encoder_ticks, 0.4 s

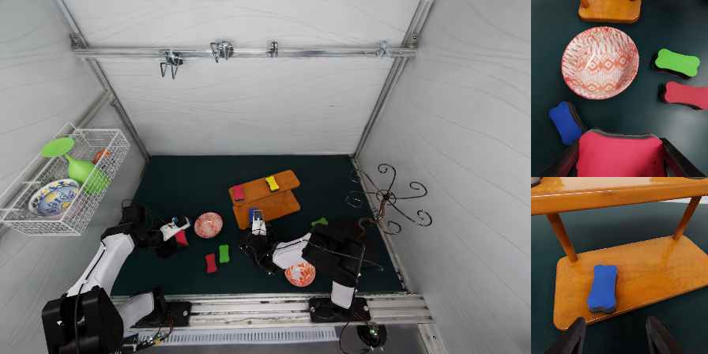R joints 62 104 41 22 50 34, 297 -29 69, 91 6 -41, 6 -100 0, 53. L joints 14 65 39 -49 36 71, 225 258 106, 34 -53 -78, -88 -48 -6, 66. Camera -131 -45 879, 64 -2 -76, -2 -100 1
2751,3226,2511,2300,2622,2430,53,2202,2783,2490,1486,2454,2854,66

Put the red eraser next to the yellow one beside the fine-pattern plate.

2754,3278,2500,2404,2609,2381,53,2216,2835,2385,1634,2476,2871,52
